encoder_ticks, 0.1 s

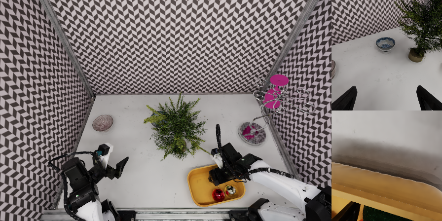R joints 30 69 33 -41 -8 10, 173 -176 30, 12 23 -97, 37 -91 -18, 79. L joints 33 28 25 -33 60 32, 217 270 194, 81 -50 -31, -53 -85 0, 86. Camera -95 52 881, 62 2 -78, 0 -100 -2
2394,2838,2427,1582,1959,2162,79,2423,2368,2334,1676,2730,2414,86

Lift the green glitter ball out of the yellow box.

2396,2836,2425,1587,1964,2163,48,2423,2368,2334,1676,2730,2414,85
